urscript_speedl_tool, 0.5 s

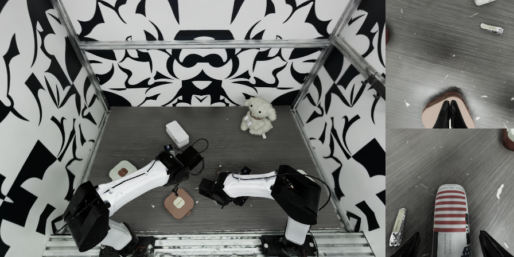R 206 843 350, 50 70 51, 71 0 -70, 74. L -72 763 363, -12 91 39, 96 0 29, 0. Camera 885, 1 78 63, 100 -1 0

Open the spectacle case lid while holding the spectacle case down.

speedl(in_tool([0.105, 0.032, 0.010, 0.02, -0.15, 0.00]), a=5) # right
rq_move(43) # right
speedl(in_tool([-0.005, 0.017, -0.006, -0.04, 0.01, 0.07]), a=5) # left
rq_move(255) # left
